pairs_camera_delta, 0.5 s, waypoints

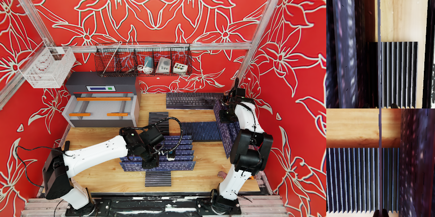R 348 68 897, 1 37 93, 100 -3 0, 2. L -30 259 750, 34 61 71, -1 76 -65, 17. Camera 873, -2 -64 -76

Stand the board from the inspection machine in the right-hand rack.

R: position x=+3 y=+0 z=+6 rotation rx=-0.1 ry=+0.3 rz=+0.4 grip=+14 | L: position x=+0 y=+1 z=-1 rotation rx=+0.2 ry=-0.3 rz=+0.0 grip=-17
